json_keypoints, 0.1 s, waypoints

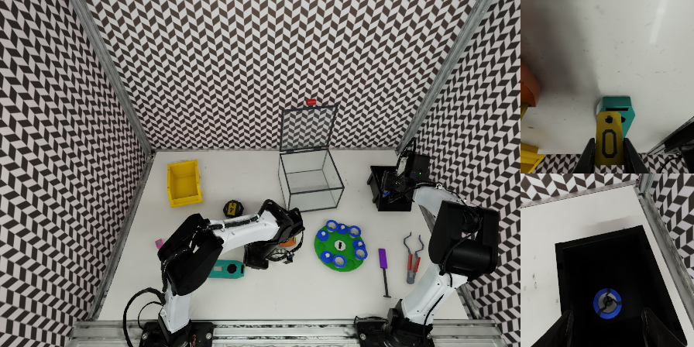R 476 -420 109, 68 -16 -72, -23 -97 0, 59. L 200 108 72, 1 38 -92, -100 4 0, 25. Camera -117 62 886, 63 1 -77, 0 -100 -1
{"right": {"points": [395.2, -400.5, 195.8, 485.5, -380.9, 109.5, 467.2, -458.2, 109.4]}, "left": {"points": [198.0, 61.5, 182.4, 177.1, 108.5, 71.6, 222.4, 106.8, 71.6]}}

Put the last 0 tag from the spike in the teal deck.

{"right": {"points": [396.0, -400.9, 196.3, 486.0, -381.4, 109.7, 467.6, -458.8, 109.7]}, "left": {"points": [189.8, 61.8, 174.9, 169.9, 115.5, 67.3, 211.8, 113.7, 66.9]}}
